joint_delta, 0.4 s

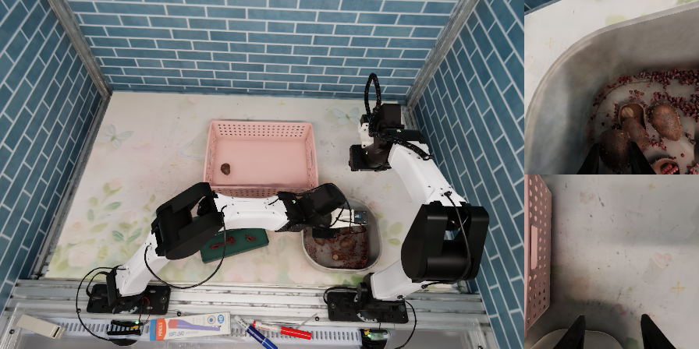R joints 0 89 69 -46 -2 -4, 365 -299 141, 41 3 -91, 7 -100 -1, 48. L joints -68 130 93 -8 3 28, 218 -245 54, 23 -67 -71, -95 0 -31, 27. Camera -143 -18 877, 53 -1 -85, 3 -100 2

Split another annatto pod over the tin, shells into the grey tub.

R495497502521505510501 L481536520564481517513
